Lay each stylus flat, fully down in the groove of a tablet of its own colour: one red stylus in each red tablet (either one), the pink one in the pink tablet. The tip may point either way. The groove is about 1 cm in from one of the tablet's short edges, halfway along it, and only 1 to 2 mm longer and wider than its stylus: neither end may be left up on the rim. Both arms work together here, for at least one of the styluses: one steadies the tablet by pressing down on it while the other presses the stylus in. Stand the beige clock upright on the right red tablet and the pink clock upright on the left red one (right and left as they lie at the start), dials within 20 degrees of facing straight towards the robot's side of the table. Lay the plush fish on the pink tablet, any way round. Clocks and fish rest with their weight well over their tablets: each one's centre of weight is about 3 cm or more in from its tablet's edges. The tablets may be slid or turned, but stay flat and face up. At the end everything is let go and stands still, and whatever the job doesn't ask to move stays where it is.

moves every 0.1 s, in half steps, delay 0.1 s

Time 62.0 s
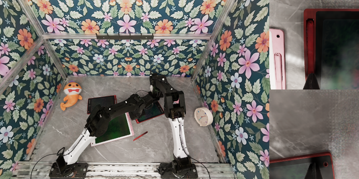C551 R535726396500600500599500517000 L499725363492598517594502534000

R502510494 L495510514
R500510493 L496510509
R502510494 L496510509
R502510494 L496510509
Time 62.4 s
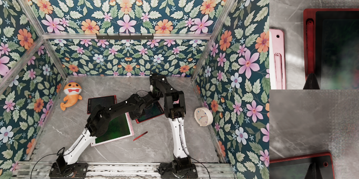C551 R535726396500600500599500517000 L499725363492598516594502534000

R502510494 L496510509
R502510494 L497510510
R502510494 L496510509
R502510494 L496510509
R500510493 L496510509
R500510493 L497510510
R502510494 L496510509
R502510494 L496510509
R502510494 L496510509
R502510494 L497508510
R502510494 L499504509
R502510494 L499498509
R502510494 L501490508
R501506496 L503470507
R501504496 L501450506
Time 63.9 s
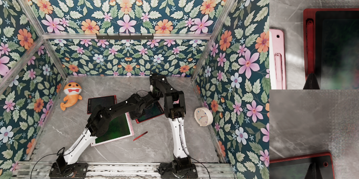C551 R535726396500600500599500517000 L499725363491598516594503534000

R498496499 L501434506501500496524
R499490502 L498422506501498496524
R499486502 L496422509503498495517
R502478501 L493436510505498496500
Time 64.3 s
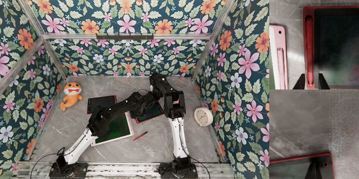C551 R535726396500600499599500517000 L500722362492599513594503534022

R502470501 L490454507
R502464501 L490456510
R499460502 L494456513505500496500
R498454506 L495456514506500495500
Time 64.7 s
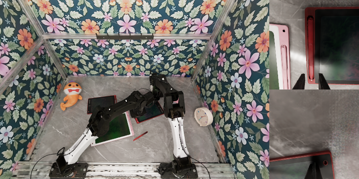C551 R535725395501600497599500517000 L500720362491599512594504534022

R498452506 L495456514506498495500
R499452504 L498456513508500496500
R498458503 L502458511508500496500
R499460504 L502460511509500494500
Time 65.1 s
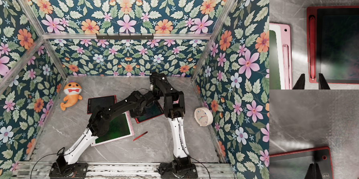C551 R535723395501600496599500517000 L499720361491599511594505534022

R499460509 L500466510506500495500
R499462509506500502500 L499476509505500496500
R497462510506500502500 L495494507
R497464510506500502500 L494508505
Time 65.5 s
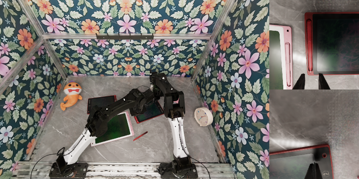C551 R535722395501600496599500517000 L500714362494599515594501533022

R497470508506500502500 L495512504
R499482502 L496512502
R498486499 L499510502
R500486500 L502508501
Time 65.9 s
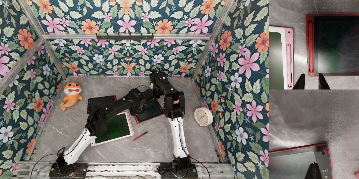C551 R535720396501600497599500517000 L499714363493599515594501534022

R499486502 L502506501
R498486503 L502506501
R498486503 L500506500
R498488503 L500506500
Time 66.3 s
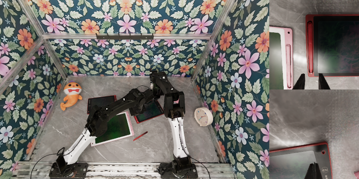C551 R535720396501600497599500517000 L500714363494599515594501534023

R500490503 L500506500
R499496502 L500504500
L498504499
L498504499
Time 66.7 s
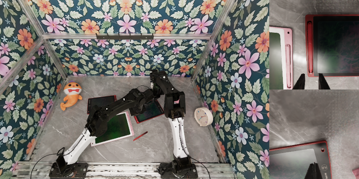C551 R535718396500600498599500517000 L500714363494599515594501534023

L498504499
L498504499
L498504499
L498504499
L498504499
R501516496 L503514490499500502492
R500528493 L505524479499498502492
R500538490 L509538467499498502485
R498536499 L516538460501498498489
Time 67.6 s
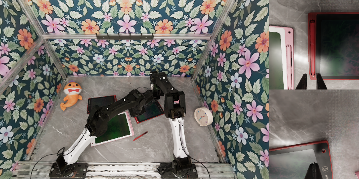C551 R535721394501600496599500517000 L498718362491599513594504534013

R498526506506500502500 L524522473507500493491
R496518512509500501500 L528504488510500490500
R496510512506500502500 L528482505512498486500
R500500500500500500500 L500500500500500500500
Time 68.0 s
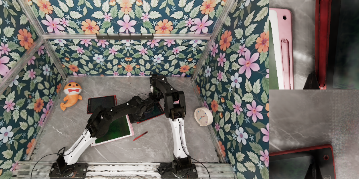C551 R535725393501600496599500517000 L497727356486599510594510533000

R500500500 L500500500
hold
hold
hold
hold
